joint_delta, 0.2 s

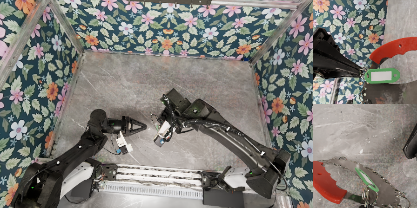R joints 50 91 85 -61 -13 -99, 206 -1 207, 5 41 -91, 46 80 39, 1. L joints -16 64 15 42 68 98, 189 84 200, 7 -99 -8, 0 8 -100, 13. Camera -2 16 884, 41 2 -91, 7 -100 0

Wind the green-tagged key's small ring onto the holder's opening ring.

R502503502513506503499 L501496495508494501499
